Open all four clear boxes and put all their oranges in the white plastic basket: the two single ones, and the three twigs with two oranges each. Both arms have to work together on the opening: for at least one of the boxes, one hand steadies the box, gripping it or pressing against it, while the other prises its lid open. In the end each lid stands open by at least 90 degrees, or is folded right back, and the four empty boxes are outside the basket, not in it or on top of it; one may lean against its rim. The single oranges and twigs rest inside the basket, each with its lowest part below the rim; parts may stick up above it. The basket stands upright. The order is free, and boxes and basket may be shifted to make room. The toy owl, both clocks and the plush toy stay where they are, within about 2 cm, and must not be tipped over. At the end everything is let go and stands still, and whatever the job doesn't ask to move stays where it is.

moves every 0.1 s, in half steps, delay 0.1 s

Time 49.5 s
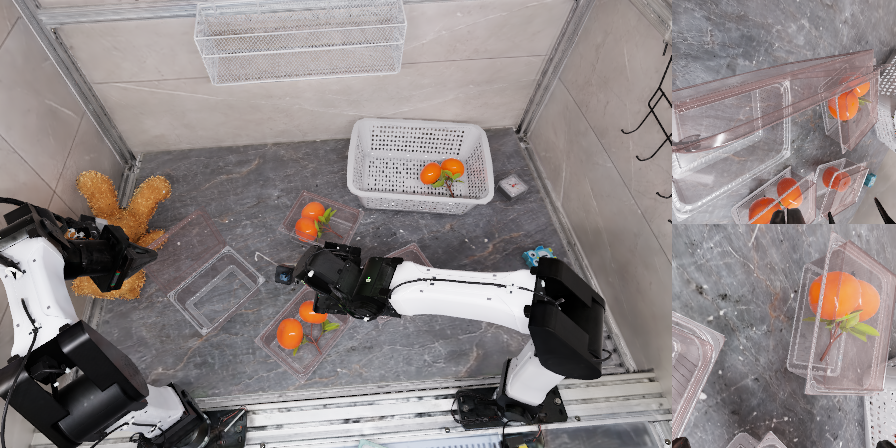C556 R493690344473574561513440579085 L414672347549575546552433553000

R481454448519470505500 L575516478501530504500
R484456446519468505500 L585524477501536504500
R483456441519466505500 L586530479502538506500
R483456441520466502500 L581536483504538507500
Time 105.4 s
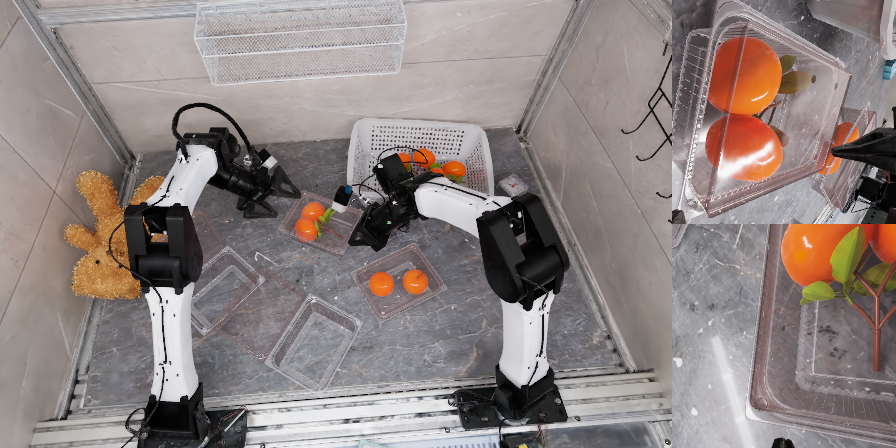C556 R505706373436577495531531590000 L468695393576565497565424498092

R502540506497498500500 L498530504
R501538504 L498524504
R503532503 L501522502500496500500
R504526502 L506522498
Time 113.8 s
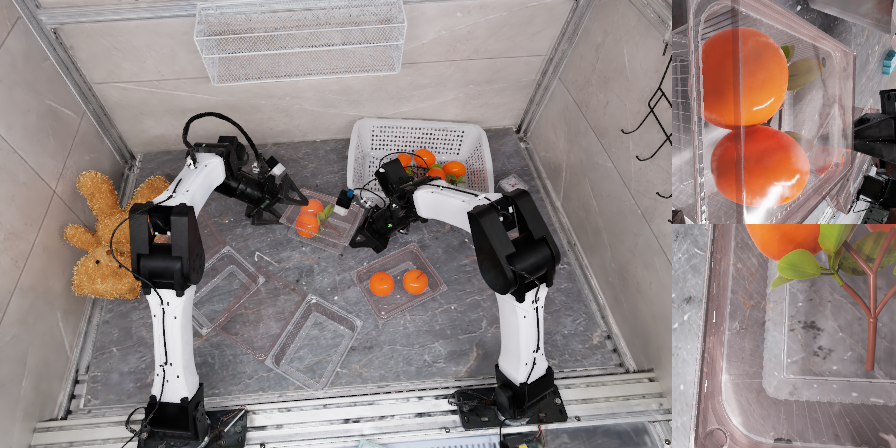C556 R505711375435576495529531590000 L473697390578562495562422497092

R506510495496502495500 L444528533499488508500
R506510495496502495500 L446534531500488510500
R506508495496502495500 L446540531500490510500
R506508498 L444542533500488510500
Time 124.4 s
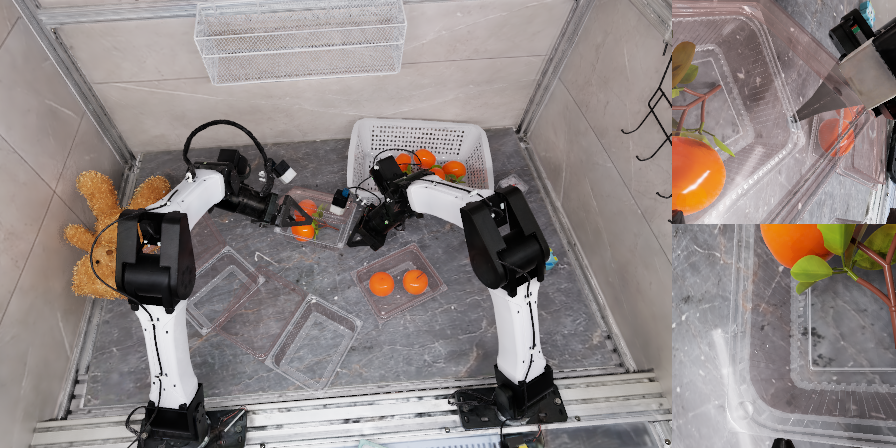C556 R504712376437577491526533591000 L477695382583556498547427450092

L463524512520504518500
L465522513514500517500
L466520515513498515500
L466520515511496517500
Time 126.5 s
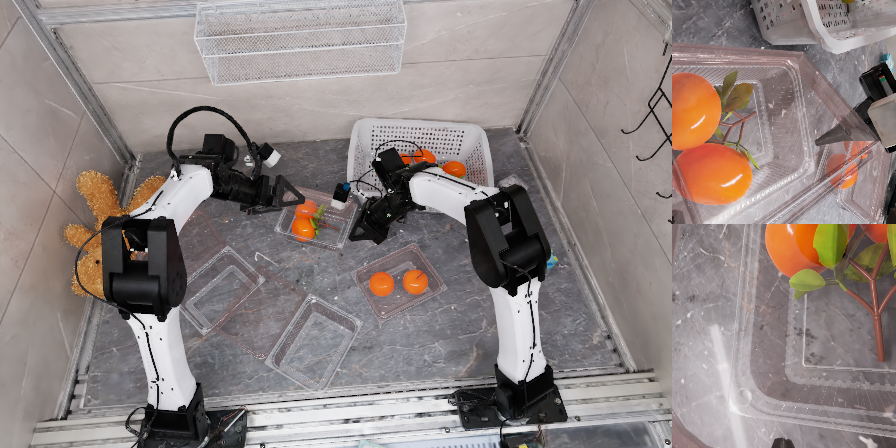C556 R505703381437577492522528593000 L472684393580558517560426469092

R506416492486504489507 L519454570449464466500
R499450483479520481506 L518476576445466465500
R493476485477534475500 L516490577445466465500
R481494487477542472510 L517500574452472467500
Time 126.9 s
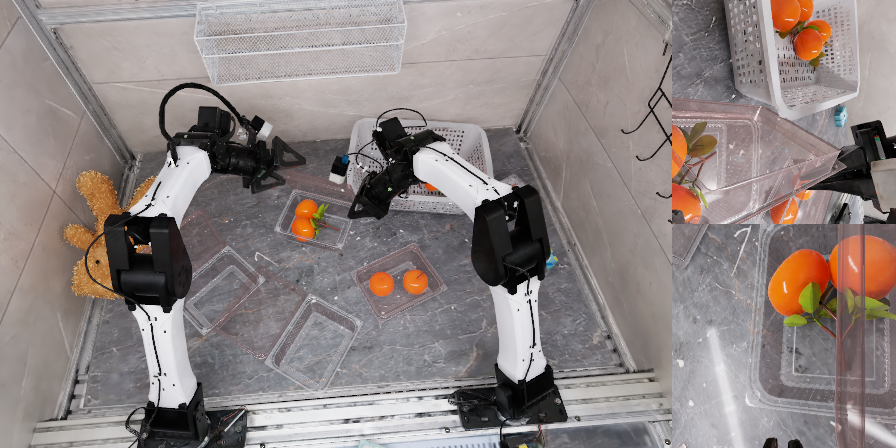C556 R504692383440580493529530591010 L474674404584550523552415493092

R476494496480548472507 L518502576463476468500
R477492506485554476511 L520506574476482471500
R482490512487558477508 L520512572484488474500
R482488512489560480511 L520518572492490478500
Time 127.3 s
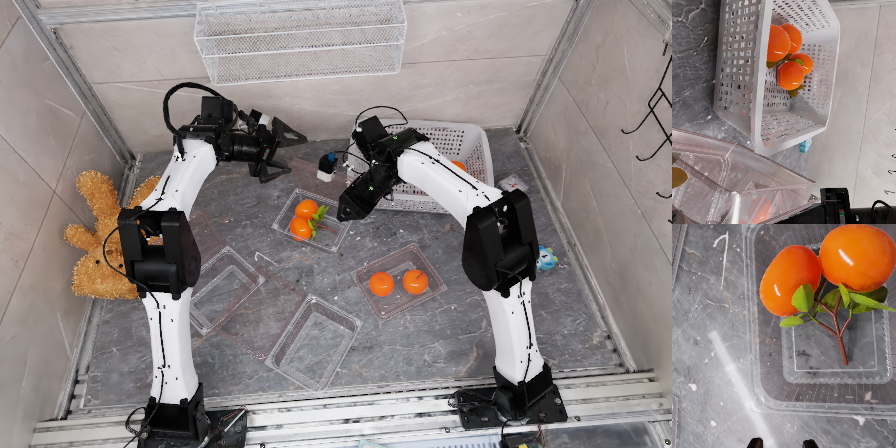C556 R499691382449586499551531580024 L476673415586543527542410510092

R478482518495560484507 L521524573497492477500
R476478515497562487510 L519524552498496481500
R476476517497562490507 L515520534497498487500
R476474517499562493511 L501506507498502491500
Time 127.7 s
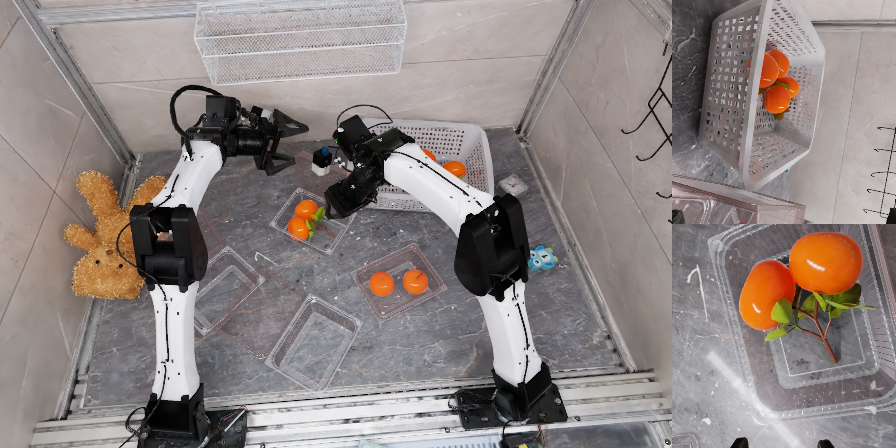C556 R493688383457590510572528563036 L477675422587538530535407513092

R477474519502564496507 L488496492499502493500
R479476515502564499510 L479494478501504494500
R476474515503564500507 L468486470
R471480518505562503511 L477472478506502495500
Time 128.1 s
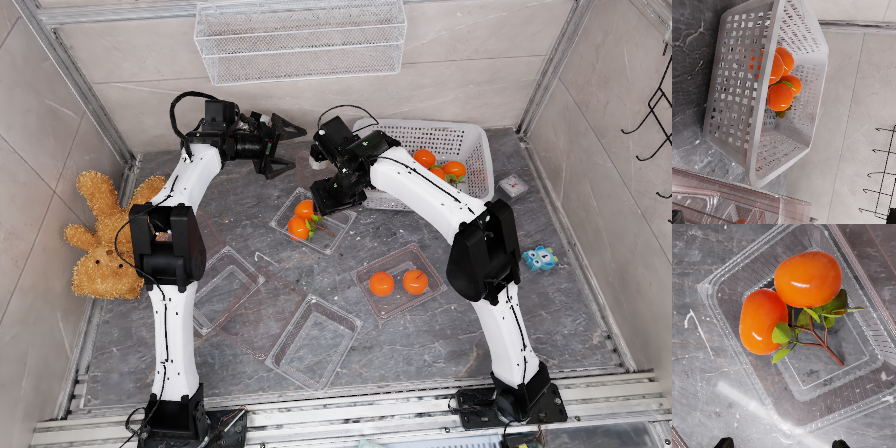C556 R488685383463591521587526541049 L474678420588538529535408517092

R471488521505564503507 L490466485509504495500
R472506520505564503510 L504474492507506496500
R472518520505564503507 L509486495506506495500
R474528519505560503510 L510490497505506496500
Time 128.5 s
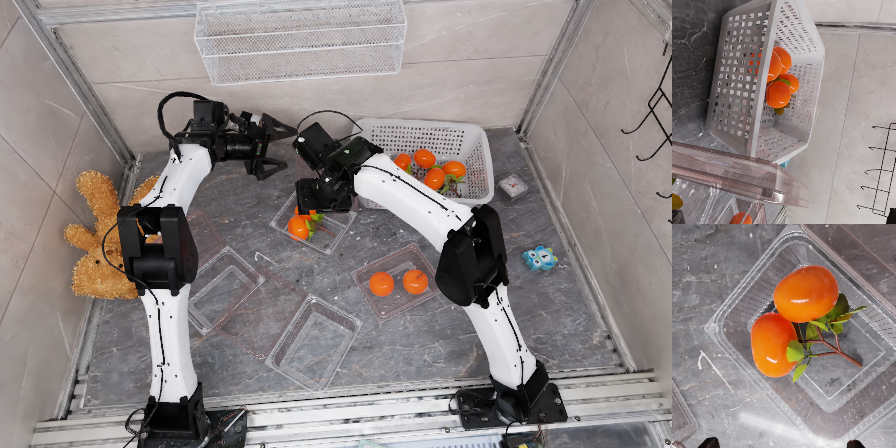C556 R483687383470591530595526516062 L471674418588537531534407515092

R477528519505554503507 L510490497505504496500
R481522521507548505500 L507492499505504496500
R488508520508536504500 L504494502
R491502520508530504505 L503496500
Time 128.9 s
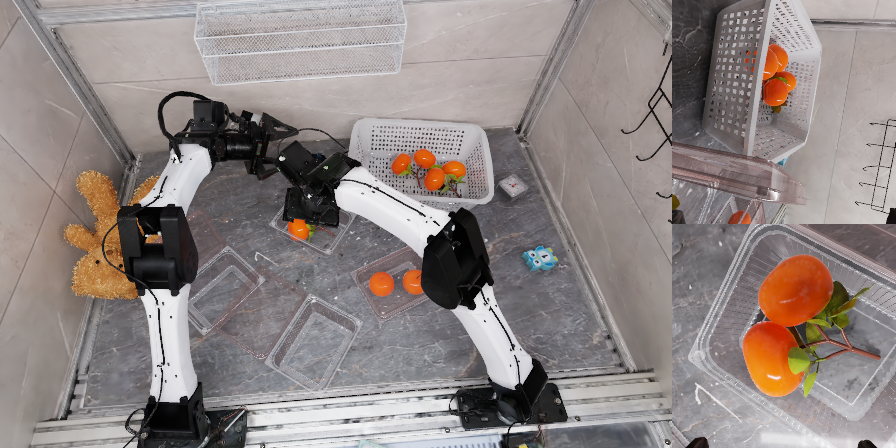C556 R479694383478591534597525495069 L472673418589535530533406513092

R492498519511524504505
R493500516510520502500
R492506512508518501500
R493512511506516501500
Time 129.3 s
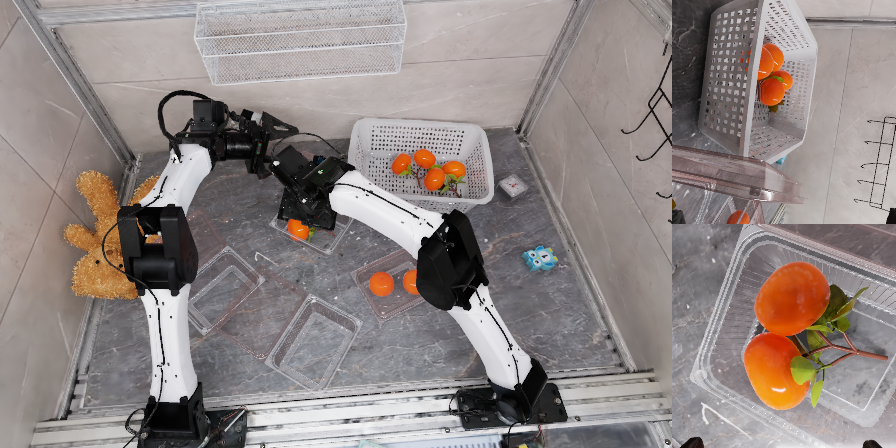C556 R478695384480590538596526488073 L472673418589535530532406512092

R493514511506516501500
R495506512506514501500
R497498513508512501500
R497492513508508501500
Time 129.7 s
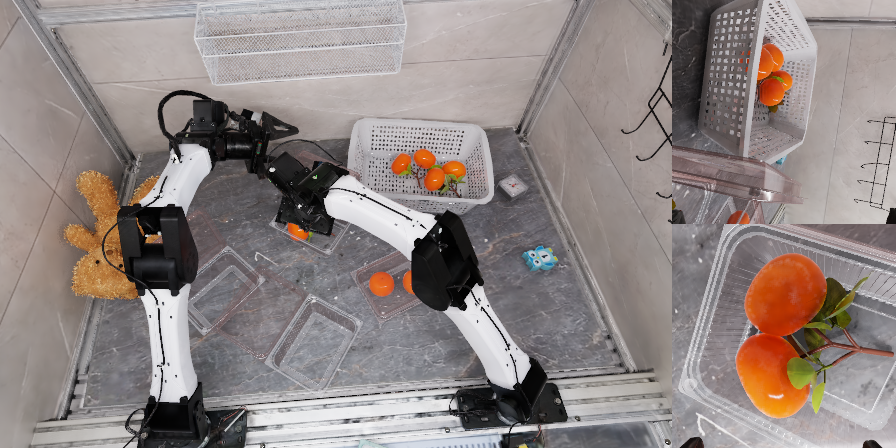C556 R477698384483591538595526482073 L472673418589535530532406512092

R499490511508506501500
R500490510507504499500
R500490510507504499500
R501492507506504501500
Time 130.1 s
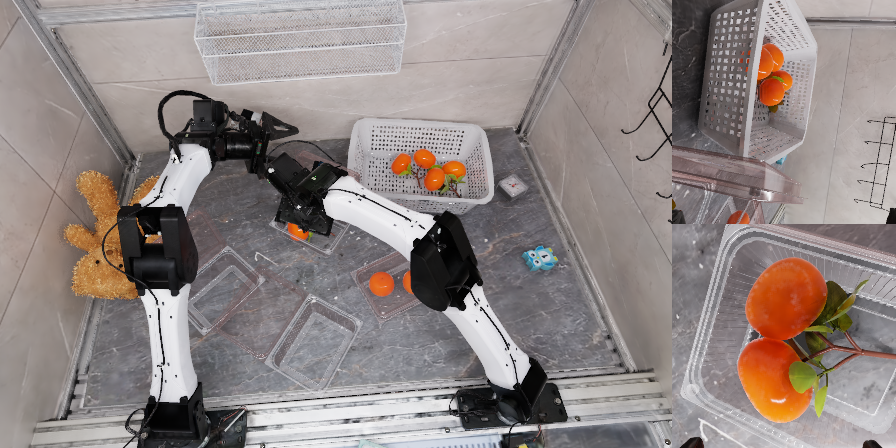C556 R477698385483590540595526482073 L472673418589535530532406512092

R499492506
R498494504
R498494501
R499496498
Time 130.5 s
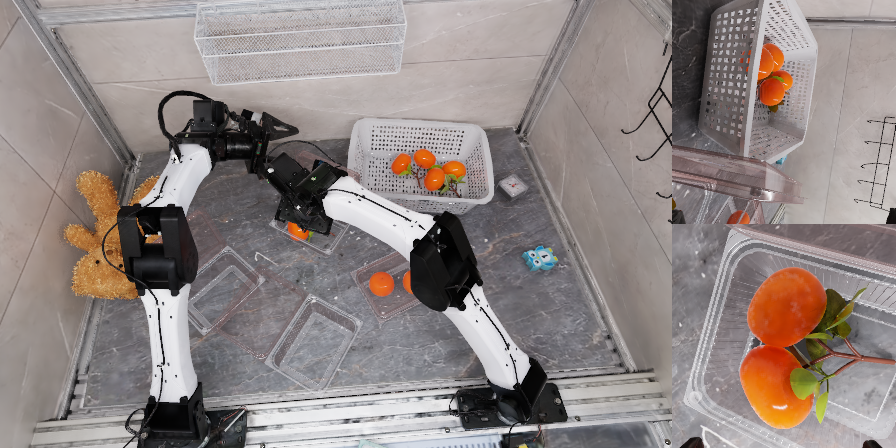C556 R477698386483589542594526481073 L472673418589535530532406512092

R499496498
R499496498
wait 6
R494498502496506508500
R490500503491514518500
R480508511486520527505
R473518517481526534505
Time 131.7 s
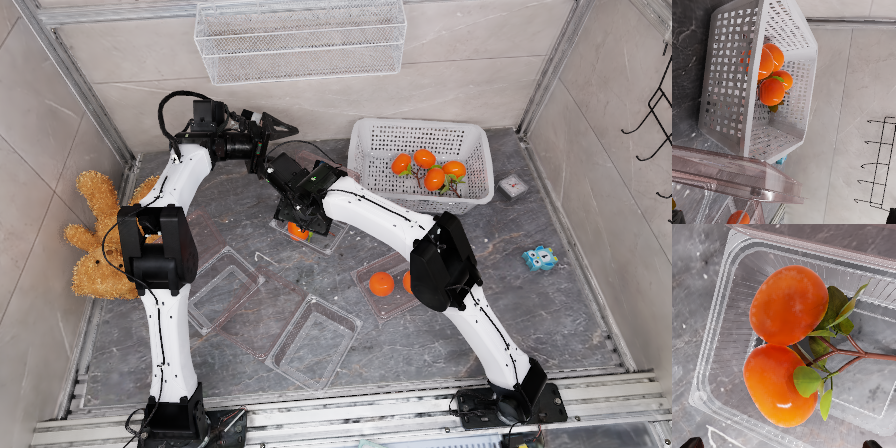C556 R476697385481589541592531476075 L472673418589535530532406512092

R472538526485520525500
R475560533487514516500
R487576529489508506500
R495576519491504502500
